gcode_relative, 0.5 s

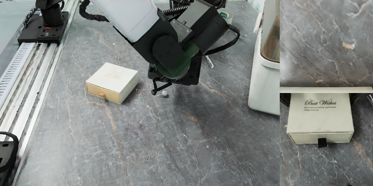R 355 -34 51, 20 75 -63, 96 -27 -1, 28. L 389 99 22, -1 0 -100, 96 -28 -1, 91. Camera 247 -517 388, 4 77 -64, 100 -6 -1

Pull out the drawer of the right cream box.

T1 G91 G1 X5.8 Y31.4 Z-13.2 A-0.4 B0.2 C-0.6 S27.9
T2 G91 G1 X0.2 Y0.0 Z0.7 A0.3 B0.1 C-0.1 S80.7
